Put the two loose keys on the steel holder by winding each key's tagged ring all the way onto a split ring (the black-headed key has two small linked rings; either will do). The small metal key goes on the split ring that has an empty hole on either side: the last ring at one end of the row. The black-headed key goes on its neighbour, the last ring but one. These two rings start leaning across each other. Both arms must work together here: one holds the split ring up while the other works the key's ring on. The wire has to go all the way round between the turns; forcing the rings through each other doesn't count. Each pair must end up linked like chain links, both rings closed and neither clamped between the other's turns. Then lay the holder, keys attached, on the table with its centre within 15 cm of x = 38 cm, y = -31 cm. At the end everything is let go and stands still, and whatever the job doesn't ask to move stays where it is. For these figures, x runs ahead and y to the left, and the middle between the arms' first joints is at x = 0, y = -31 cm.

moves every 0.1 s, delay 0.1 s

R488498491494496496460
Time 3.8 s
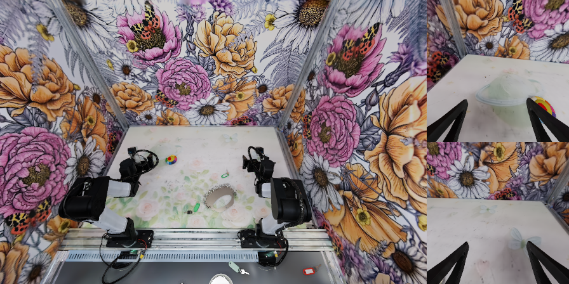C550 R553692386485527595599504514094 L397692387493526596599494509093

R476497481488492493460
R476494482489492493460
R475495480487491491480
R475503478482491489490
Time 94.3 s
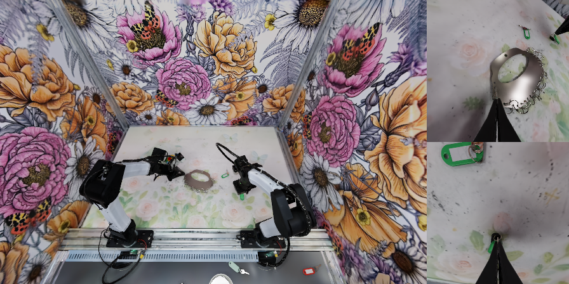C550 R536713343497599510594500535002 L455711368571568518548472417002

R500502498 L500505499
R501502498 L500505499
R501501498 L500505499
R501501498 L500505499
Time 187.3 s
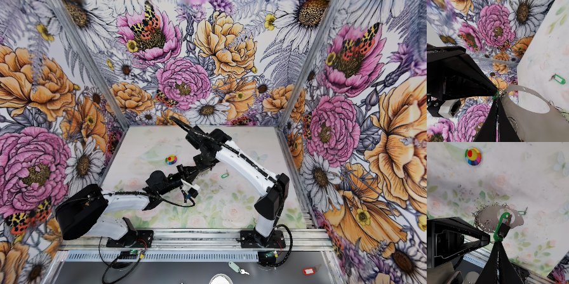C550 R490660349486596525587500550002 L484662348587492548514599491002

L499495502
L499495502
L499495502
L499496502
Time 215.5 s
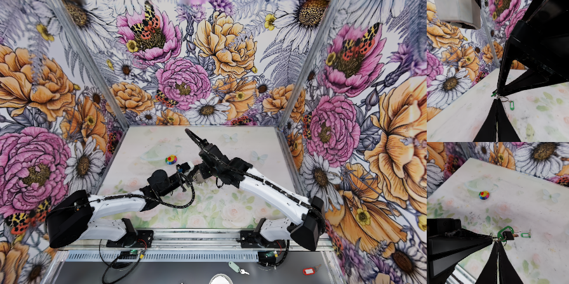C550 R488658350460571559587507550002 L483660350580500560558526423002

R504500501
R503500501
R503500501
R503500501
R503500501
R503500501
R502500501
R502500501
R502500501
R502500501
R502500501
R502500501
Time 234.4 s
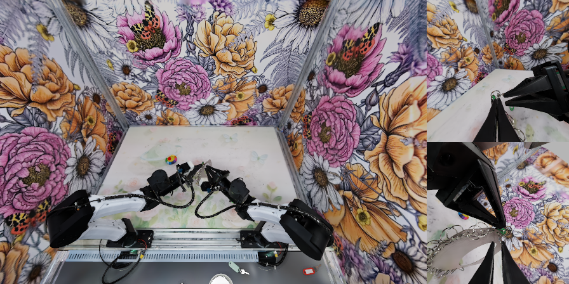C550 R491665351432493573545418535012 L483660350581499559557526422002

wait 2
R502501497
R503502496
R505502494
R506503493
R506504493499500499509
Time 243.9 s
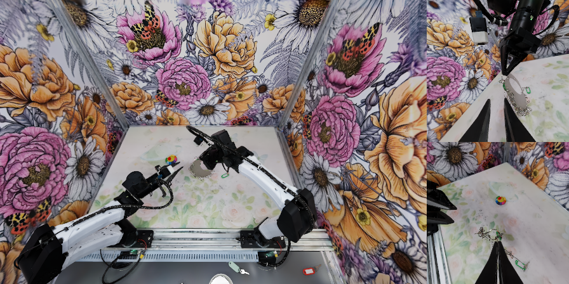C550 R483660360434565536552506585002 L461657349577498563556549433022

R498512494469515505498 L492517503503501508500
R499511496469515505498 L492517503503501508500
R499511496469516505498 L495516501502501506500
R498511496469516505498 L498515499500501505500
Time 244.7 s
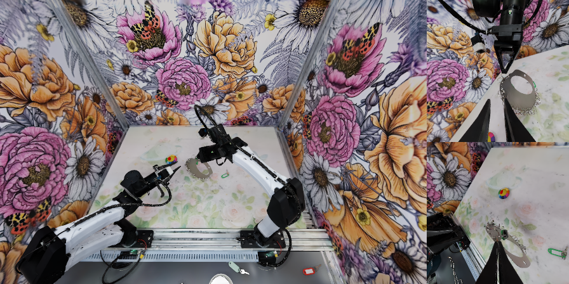C550 R480662362433570525570548552002 L458659351577499564553557437022

R498510494469515505498 L499512499498501502500
R498509495469515505498 L499509500
R498509494468515505498 L500505500
R498509494468515504498
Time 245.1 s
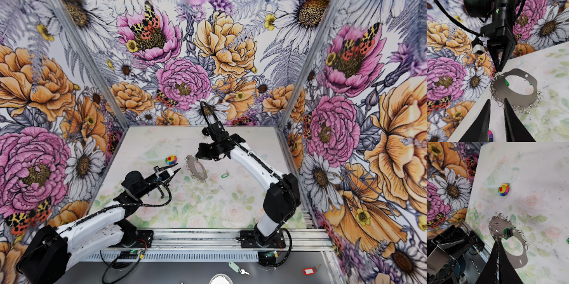C550 R478662363432570520573563528002 L457662351578502563551557435022

R498510493467515503498
R498510493467514503498
R499510493467514503498
R499510492467514503498
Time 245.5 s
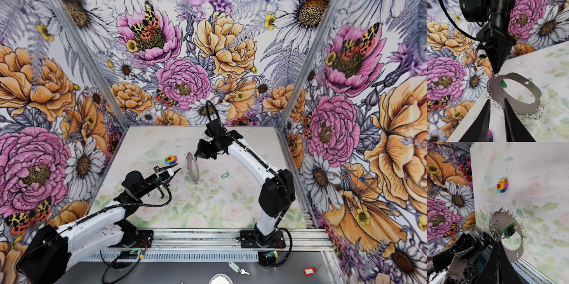C550 R476662365430570514571571500002 L457662351578502563551557435022

R499509492467514503498 L505500505
R498509491467514503498 L511502509
R499508491474510502498 L510501508
R500508491475509502498 L511496509
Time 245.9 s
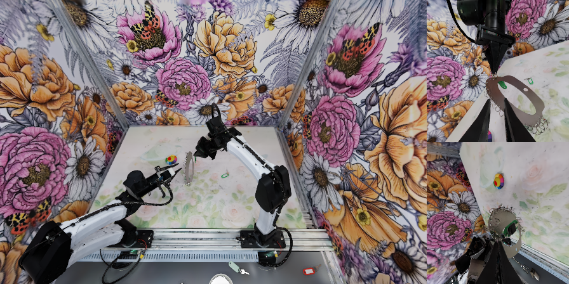C550 R475662365428569508565571473002 L459665352578505562550556434022

R500508491476508502498 L510487510504498498500
R500508493477508501498 L511486511505498497500
R501509493481506500498 L507486510504498498500
R501508492482504500498 L506487509504498497500
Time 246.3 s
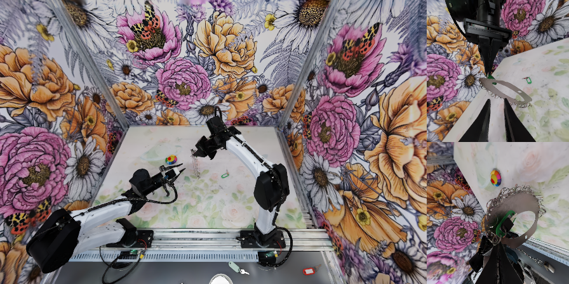C550 R474662366427568505560568457002 L462667354578506562549556433022

R501507491483504500498 L506486508504498497500
R500507492482504501498 L508488509503498498500
R501508492482504501498 L508489509503499498500
R501509492482504500498 L508488510503499498500
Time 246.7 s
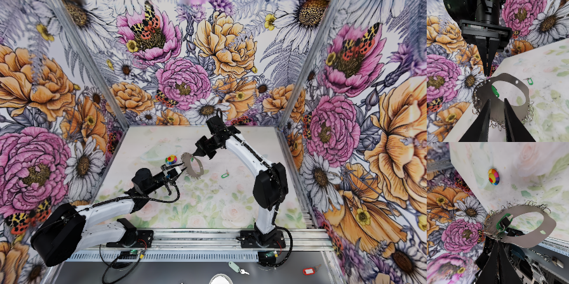C550 R474662366425566503556565448002 L464667355578505562549556433022

R502509493485503500498 L506489508503498498500
R502508492488501499498 L504489505503499498500
R502507491490500499498 L503488503503499498500
R502508491491499499498 L502489504503499498500
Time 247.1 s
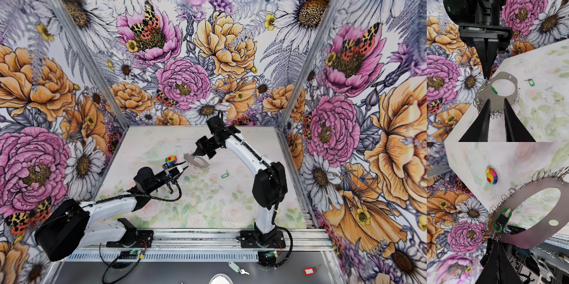C550 R474662366425566501553561441002 L465667357578505562549556434022

R502507491491499499498 L502490504502499499500
R502507491492498499498 L502491504
R502507493493499499498 L502492503
R502506495495499499499 L501497501
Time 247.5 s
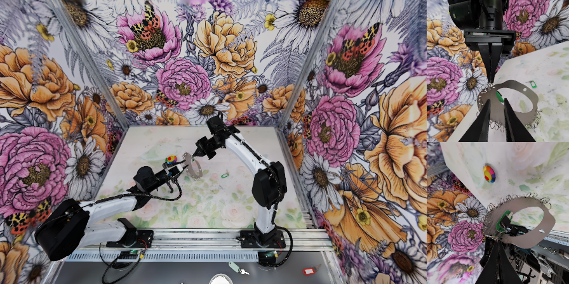C550 R474663365425566498553559439002 L465665357578503563550557435022

R502503497497500499499
R501502498
hold
hold
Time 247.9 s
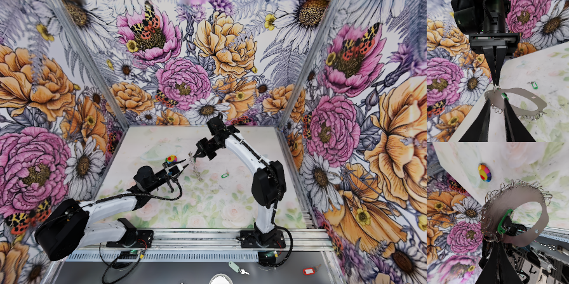C550 R474664364425566496553556437002 L465664357578502563551557436022

hold
hold
hold
hold
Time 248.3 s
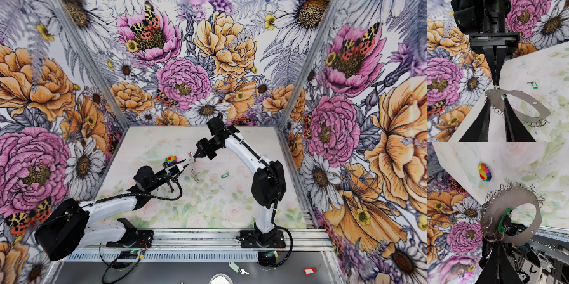C550 R474664364425566496553556436002 L465665357578502563551557436022

hold
hold
hold
hold
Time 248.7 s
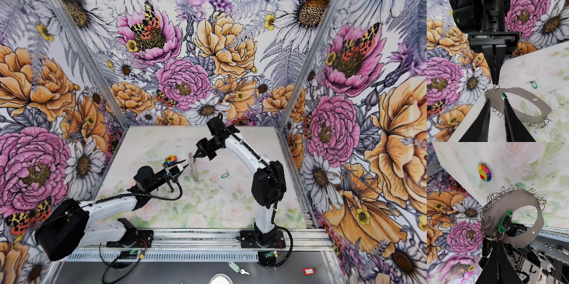C550 R474664364425566496553556436002 L465665357578503563550557435022

hold
hold
hold
hold
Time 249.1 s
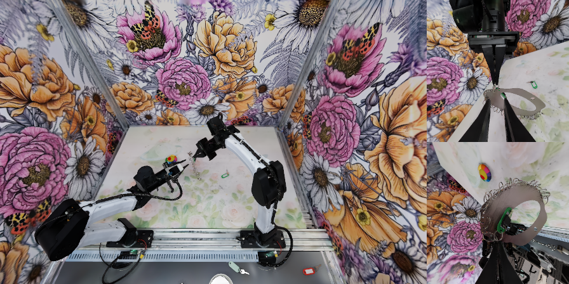C550 R474664364425566496553556437002 L465665357578503563550557435022

hold
hold
hold
hold
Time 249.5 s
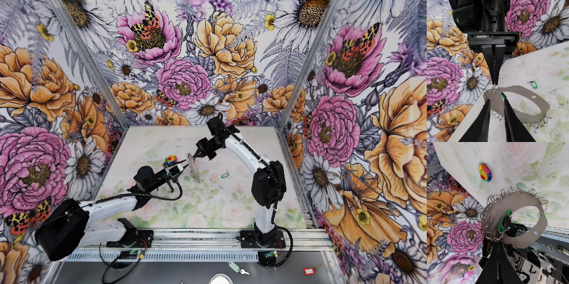C550 R474664364425566496553556437002 L465665357578503563550557435022

hold
hold
hold
hold
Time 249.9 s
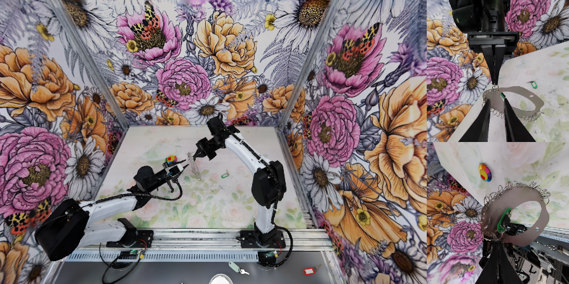C550 R474664364425566496553556437002 L465665357578503563550557435022

hold
hold
hold
hold
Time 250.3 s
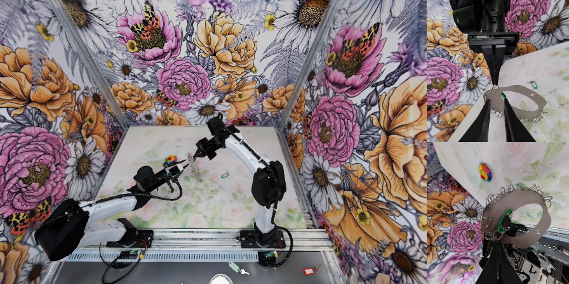C550 R474664364425566496553556437002 L465665357578503563550557435022

hold
hold
hold
hold
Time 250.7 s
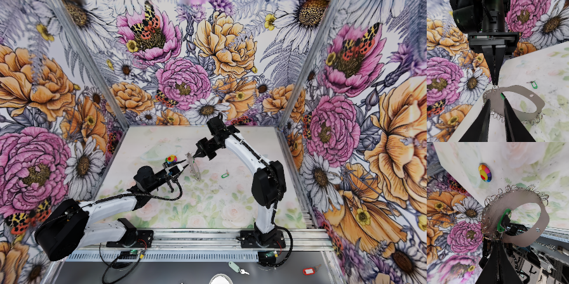C550 R474664364425566496553556437002 L465665357578503563550557435022

hold
hold
hold
hold
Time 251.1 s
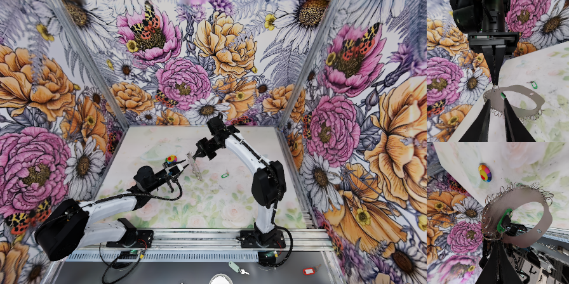C550 R474664364425566496553556437002 L465665357578503563550557435022

hold
hold
hold
hold
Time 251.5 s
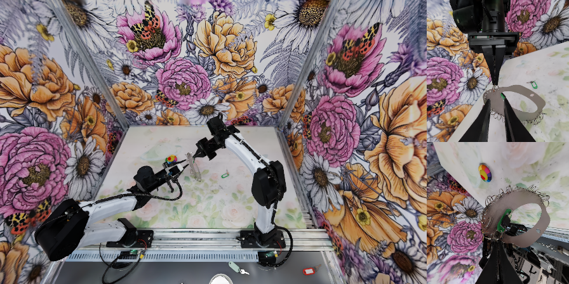C550 R474664364425566496553556437002 L465665357578503563550557435022

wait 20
L502498504500500499493
L504497508500500500493
L504497508
L505499509
L504502509
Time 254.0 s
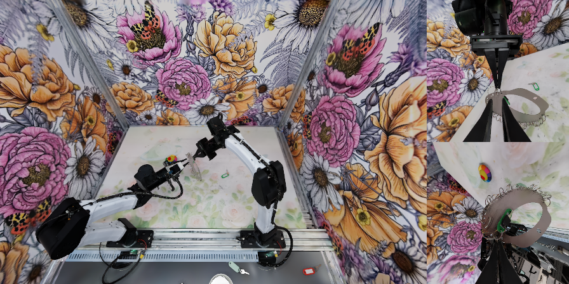C550 R474664364425566496553556437002 L466663359578502563551557436015

L505503510
L506502510
L507501509
L506501507
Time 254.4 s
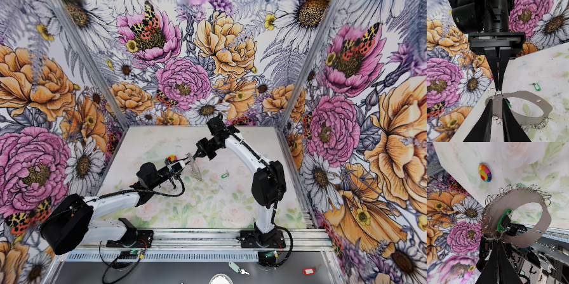C550 R474664364425566496553556437002 L468664361578503563550557435015

L504501505
L502501504
L502501503
L501500503
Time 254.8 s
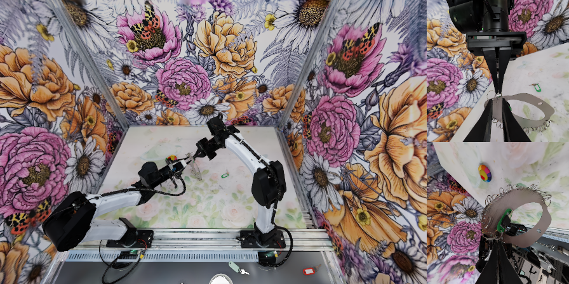C550 R474664364425566496553556437002 L469664362578503563550557435015

L501501503
L501501503
L500501502
hold
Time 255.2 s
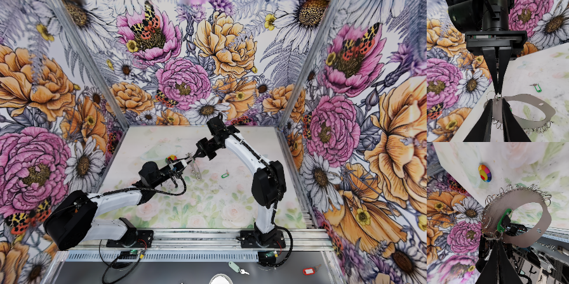C550 R474664364425566496553556437002 L469664362578503563550557435015

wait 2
L501499502
L502499503
L503500504
L504501504
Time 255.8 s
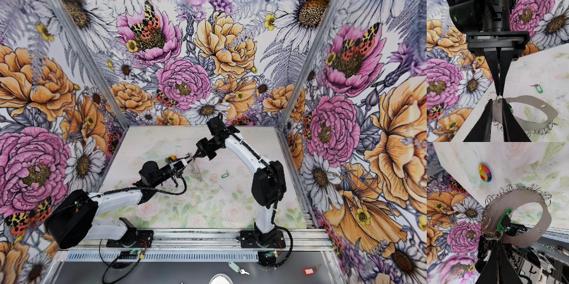C550 R474664364425566496553556437002 L469663363578502563551557436015

L503502502
L502501501
hold
hold
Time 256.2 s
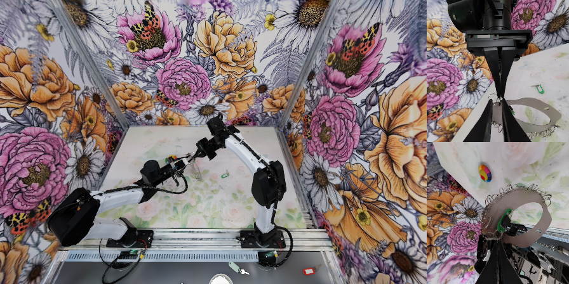C550 R474664364425566496553556437002 L470664364577503563551557436015

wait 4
L501501499500500500485
L501500499500500500485
L500499500501499499495
L499499500
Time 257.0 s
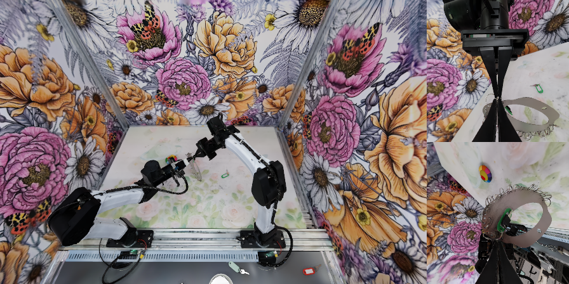C550 R474664364425566496553556437002 L471664363578503563549558435003

L498498501
L498498501
L498498500
L498498500
L498498500
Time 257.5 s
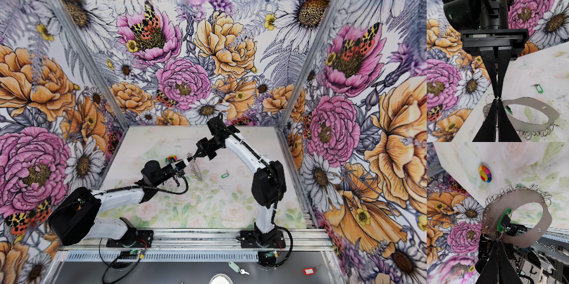C550 R474664364425566496553556436002 L471664363578503563550558435003

L498498501
L498498501
L499498500
hold
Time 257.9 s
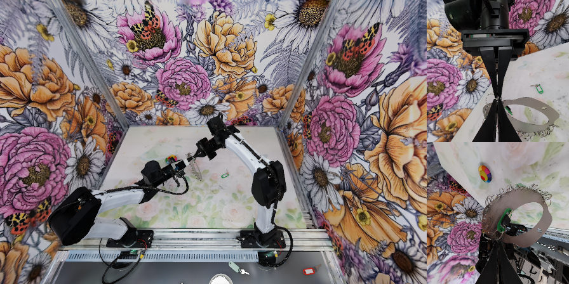C550 R474664364425566496553556436002 L471664363578503563550558436003

hold
hold
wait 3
R500500500500499500514
R500499500500499500511
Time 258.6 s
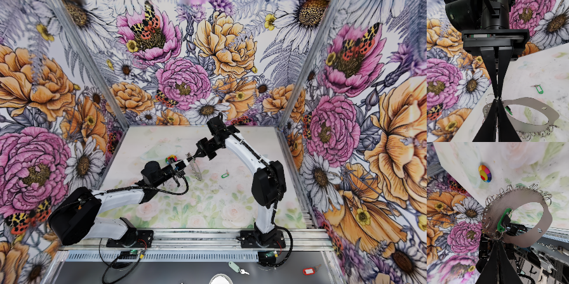C550 R474664364425566496553556437003 L471664363577502563551557436003

R500499499500499500508
L501502499
L501503499
L501503499500501503498
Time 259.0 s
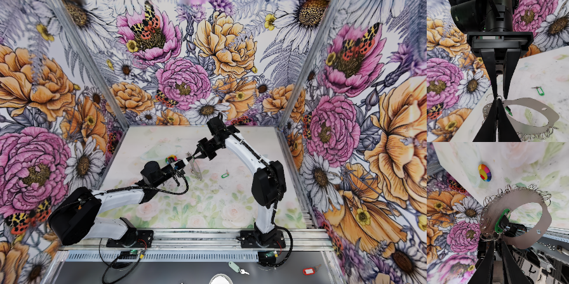C550 R474664364425566496553556437013 L471663364577501564553556436002

R502498501 L501503499
R504496501 L501503499
R506494501 L501502499
R509492503
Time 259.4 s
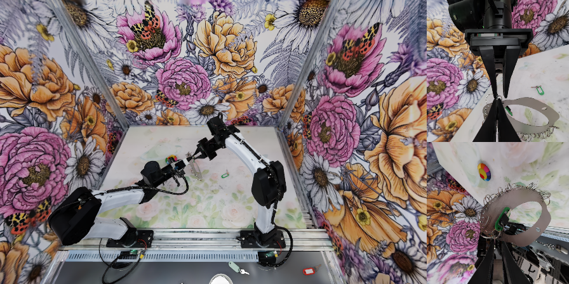C550 R475664363425566495554556437013 L471664363577502564552557436002

R508494505506496501500
R505496506512491501500
R502498506517487501500
R500499506519484501500 L500498501
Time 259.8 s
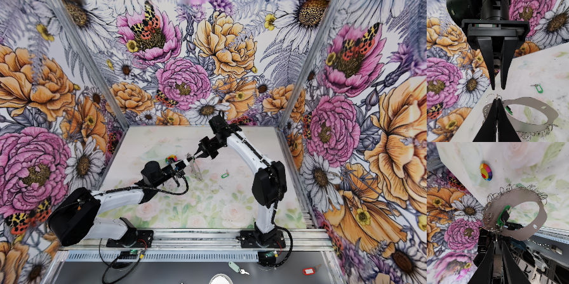C550 R476662364425566495557559443013 L471665363577503564551557436002

R500501507520483501500 L500497501
R500503508520483501500 L501497500
R500504508520483501500 L500497500
R500503509521483502500 L500497500
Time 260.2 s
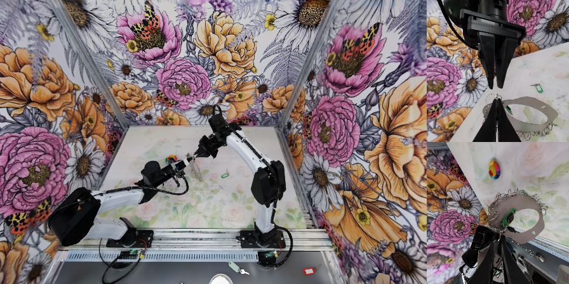C550 R476662364426566494564569465013 L471665363577504564551557435002

R500502509522483502500 L500497500
R500502509522483502500 L501498500
R500502510522482502500 L500498500
R499502511522482502500
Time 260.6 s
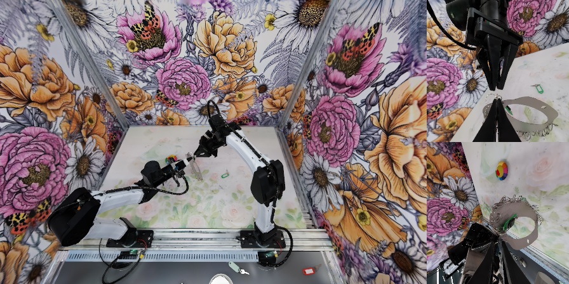C550 R476662365426567494567574490013 L471664363577503564551557436002

R500502511522482502500
R500502509521483502500
R500502508521483502500
R500502509521482502500
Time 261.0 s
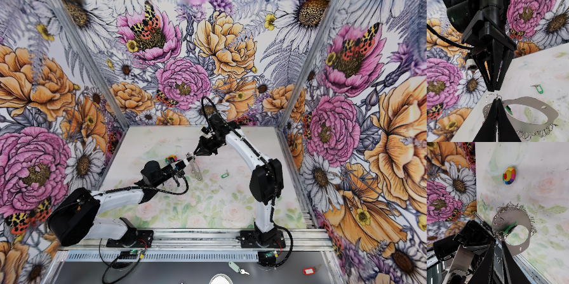C550 R476663367426567494565574517013 L471664363577503563551557436002

R500501508516487501500
R500501507510492501500
R501502505505497501500
R501502505
